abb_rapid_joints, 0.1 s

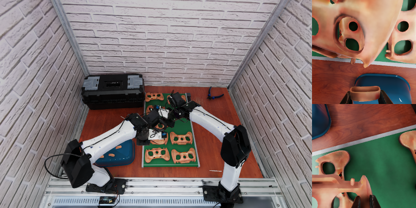R joints 38 111 93 -45 -21 -36, 336 37 141, 10 56 -83, 98 -18 -1, 12. L joints -43 82 69 -66 -7 43, 220 123 147, 21 -4 -98, -98 -8 -20, 29. Camera -110 72 900, 60 1 -80, 6 -100 4
T_ROB_R: MoveAbsJ [38.4,111.4,93.3,-44.9,-21.4,-36.4], vmax, fine, tool0;
T_ROB_R: g_MoveTo 12.0;
T_ROB_L: MoveAbsJ [-42.7,82.3,69.4,-65.7,-6.7,42.9], vmax, fine, tool0;
T_ROB_L: g_MoveTo 29.2;

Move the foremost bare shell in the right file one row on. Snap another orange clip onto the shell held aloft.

T_ROB_R: MoveAbsJ [39.3,111.6,95.1,-47.0,-24.1,-40.1], vmax, fine, tool0;
T_ROB_R: g_MoveTo 0.0;
T_ROB_L: MoveAbsJ [-43.7,82.9,70.9,-65.1,-7.0,45.6], vmax, fine, tool0;
T_ROB_L: g_MoveTo 0.0;
